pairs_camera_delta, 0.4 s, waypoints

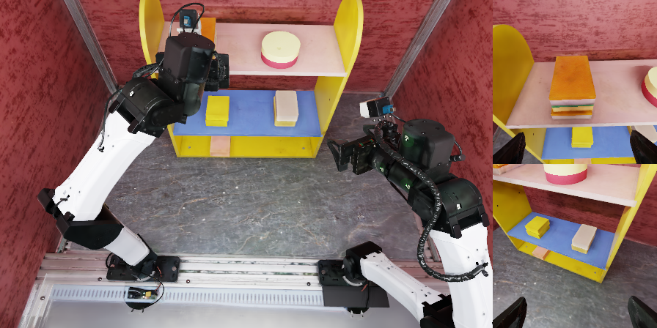R 228 -61 657, -38 -49 79, 91 -33 23, 90. L -106 -229 645, 0 -65 76, 100 3 3, 91. Camera 923, 2 -53 -85

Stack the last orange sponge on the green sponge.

R: position x=+0 y=+0 z=+0 grip=+1 | L: position x=-7 y=+4 z=-10 rotation rx=+0.2 ry=+0.3 rz=-1.2 grip=+1
